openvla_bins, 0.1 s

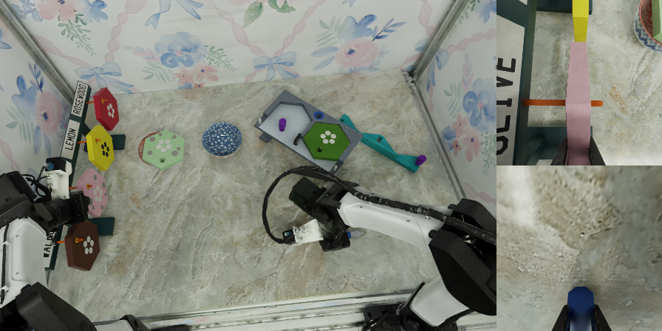R 213 185 835, 20 44 87, -15 -87 47, 18. L -405 88 786, 4 -12 99, 99 -13 -5, 15. Camera 853, -2 -47 -88

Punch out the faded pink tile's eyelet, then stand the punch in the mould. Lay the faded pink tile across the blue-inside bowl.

128 128 128 128 128 128 0 133 127 128 128 128 128 0
